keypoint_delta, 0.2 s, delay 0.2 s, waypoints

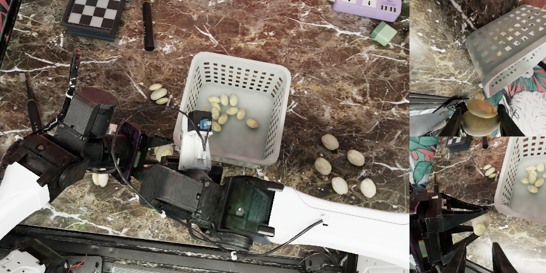R -59 685 189, -38 71 59, 90 43 6, 29. L -87 734 223, 68 71 19, 31 -52 80, 40. Camera 883, -1 94 33, 100 1 0

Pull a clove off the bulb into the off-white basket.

R499496501496494505504498505 L501490502493510476519470542
